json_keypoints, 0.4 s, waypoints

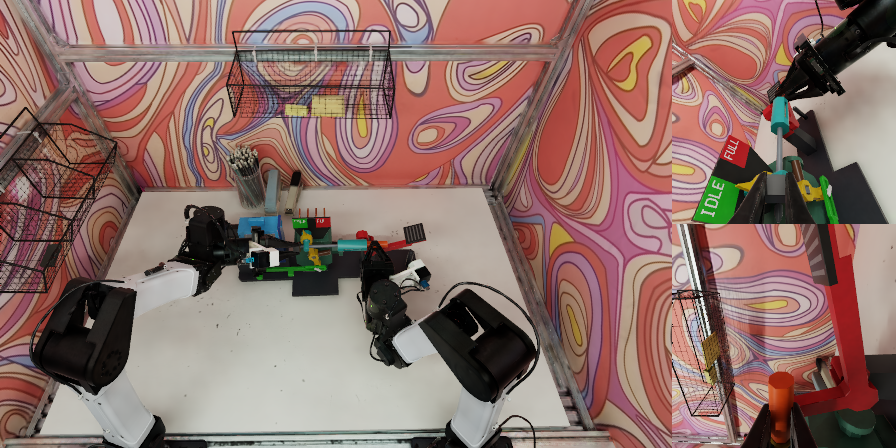R 393 -148 167, 100 -1 3, 3 0 -100, 14. L 373 37 194, 16 -98 -15, -70 0 -72, 13. Camera -129 -56 880, 64 0 -77, -1 -100 0
{"right": {"points": [273.5, -145.8, 163.3, 392.9, -147.6, 183.5, 393.9, -147.6, 149.5]}, "left": {"points": [354.0, 154.4, 212.5, 361.6, 37.2, 182.6, 384.5, 37.3, 206.3]}}

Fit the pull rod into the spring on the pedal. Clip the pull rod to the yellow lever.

{"right": {"points": [273.8, -146.5, 163.6, 393.5, -148.3, 177.7, 394.1, -148.3, 156.3]}, "left": {"points": [353.5, 154.5, 210.8, 367.4, 37.8, 184.5, 382.4, 38.1, 199.8]}}
